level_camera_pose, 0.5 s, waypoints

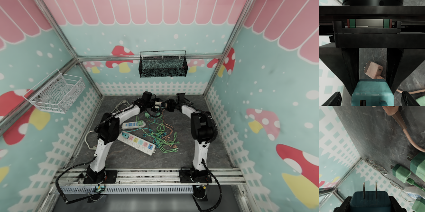R 39 684 569, -75 49 43, -2 64 -77, 40. L 18 671 562, 76 51 41, -2 65 -76, 69. Camera 795, 0 77 63, 100 0 0
R510671392425549543498564423040 L504668390576551541498565424069

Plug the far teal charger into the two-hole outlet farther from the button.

R510671392424549543498564423000 L505668390576551541497565424007
